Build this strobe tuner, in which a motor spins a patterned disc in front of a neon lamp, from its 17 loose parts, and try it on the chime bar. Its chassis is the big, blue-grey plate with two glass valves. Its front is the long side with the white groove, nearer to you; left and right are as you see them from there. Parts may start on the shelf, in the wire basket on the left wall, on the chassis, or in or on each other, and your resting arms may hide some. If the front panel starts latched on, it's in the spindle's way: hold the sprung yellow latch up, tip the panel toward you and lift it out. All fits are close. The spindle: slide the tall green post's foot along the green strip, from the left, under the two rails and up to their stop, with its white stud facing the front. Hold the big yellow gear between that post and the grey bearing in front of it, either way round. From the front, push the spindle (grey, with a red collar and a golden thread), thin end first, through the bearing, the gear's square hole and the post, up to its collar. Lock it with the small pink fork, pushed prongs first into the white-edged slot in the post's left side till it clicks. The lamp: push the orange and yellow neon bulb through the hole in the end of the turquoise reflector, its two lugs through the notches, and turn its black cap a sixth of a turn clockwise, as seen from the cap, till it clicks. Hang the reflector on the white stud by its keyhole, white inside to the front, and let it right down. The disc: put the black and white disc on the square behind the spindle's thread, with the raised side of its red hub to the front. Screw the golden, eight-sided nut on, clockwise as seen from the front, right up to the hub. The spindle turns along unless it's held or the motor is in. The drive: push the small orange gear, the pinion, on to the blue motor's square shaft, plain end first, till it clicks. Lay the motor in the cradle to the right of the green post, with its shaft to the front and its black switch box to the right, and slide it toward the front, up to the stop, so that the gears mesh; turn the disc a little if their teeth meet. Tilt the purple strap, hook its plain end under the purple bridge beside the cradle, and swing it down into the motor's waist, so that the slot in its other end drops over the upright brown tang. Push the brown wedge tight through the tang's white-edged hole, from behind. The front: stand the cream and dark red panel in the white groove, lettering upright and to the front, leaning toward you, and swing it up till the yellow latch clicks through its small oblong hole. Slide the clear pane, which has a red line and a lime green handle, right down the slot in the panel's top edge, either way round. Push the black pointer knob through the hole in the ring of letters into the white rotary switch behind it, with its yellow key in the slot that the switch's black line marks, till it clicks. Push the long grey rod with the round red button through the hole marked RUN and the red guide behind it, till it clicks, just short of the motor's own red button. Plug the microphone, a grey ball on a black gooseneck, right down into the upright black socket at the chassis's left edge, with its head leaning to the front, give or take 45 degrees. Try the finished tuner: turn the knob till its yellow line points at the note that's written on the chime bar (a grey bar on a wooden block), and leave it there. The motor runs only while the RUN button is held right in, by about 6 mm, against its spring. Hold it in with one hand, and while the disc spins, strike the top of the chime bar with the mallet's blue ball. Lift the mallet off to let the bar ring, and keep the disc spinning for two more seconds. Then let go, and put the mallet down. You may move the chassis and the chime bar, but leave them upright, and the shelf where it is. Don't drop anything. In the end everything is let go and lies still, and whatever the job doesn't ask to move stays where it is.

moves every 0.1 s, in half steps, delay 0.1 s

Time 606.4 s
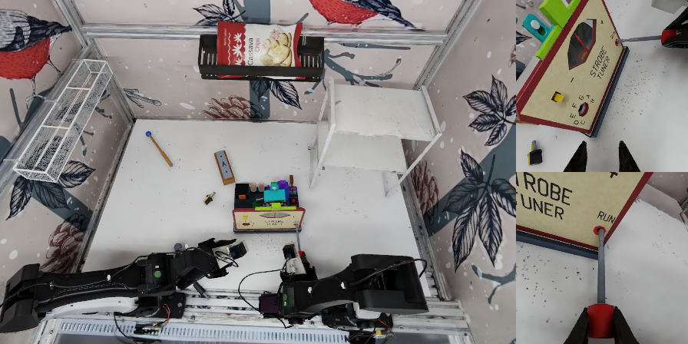C558 R535722313516547587593463503022 L485702315562553557539542418026

R500504496
R500504496
R500504498
R500504498
